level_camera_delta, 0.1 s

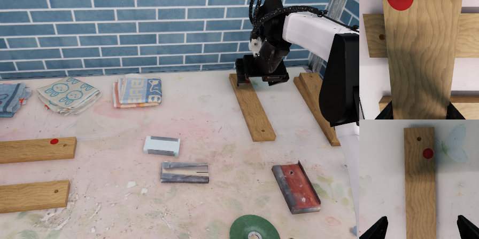R 224 476 704, -4 91 42, 100 0 9, 87. L -457 497 408, -2 98 17, 99 0 12, 58. Camera 561, 2 66 75, 100 -3 0

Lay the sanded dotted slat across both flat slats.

R500500500500500500501 L500500501500500500460
